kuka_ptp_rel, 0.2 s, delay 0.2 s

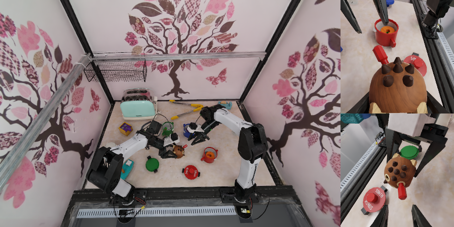R joints 22 111 90 -83 -56 -94, 249 -56 171, -43 72 -54, 90 40 -18, 34. L joints -28 87 52 -32 53 49, 209 43 130, -16 -81 -56, -98 7 19, 64. Camera -139 68 879, 65 0 -76, -2 -100 -1

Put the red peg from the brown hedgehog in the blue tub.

R: PTP_REL {A1 2.69, A2 -0.01, A3 -0.76, A4 3.54, A5 1.83, A6 3.19}
R: GRIP(34.5)
L: PTP_REL {A1 0.00, A2 0.00, A3 0.00, A4 0.11, A5 0.00, A6 0.00}
L: GRIP(23.2)
